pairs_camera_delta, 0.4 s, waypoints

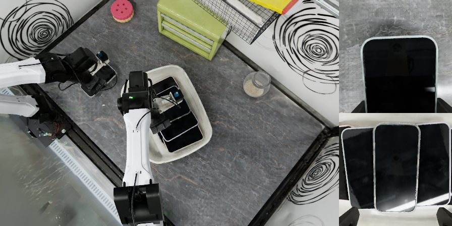R -35 0 805, 30 10 95, 43 87 -23, 94. L -297 -136 913, 23 0 97, 73 66 -17, 74. Camera 902, 0 -24 -97

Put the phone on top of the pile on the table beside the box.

R: position x=+24 y=-10 z=+18 rotation rx=+0.1 ry=+0.0 rz=-0.1 | L: position x=+5 y=-2 z=+12 rotation rx=-0.1 ry=-0.3 rz=+0.2 grip=-12
